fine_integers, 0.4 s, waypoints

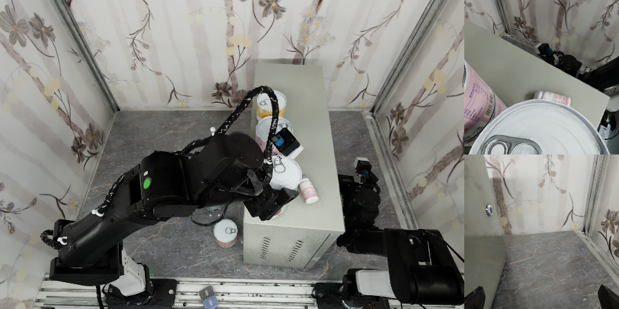R 355 -327 163, 99 -12 -8, -12 -99 -3, 94. L 144 -60 454, 40 -72 -57, -87 -49 0, 74. Camera -118 14 926, 56 3 -83, 3 -100 -2
35538,-32678,16349,22572,-1648,20881,9420,14444,-6006,45414,20956,-12308,11015,7444

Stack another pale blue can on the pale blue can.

35541,-32657,16369,22576,-1648,20899,9420,14070,-4961,45022,20954,-12307,11017,5856
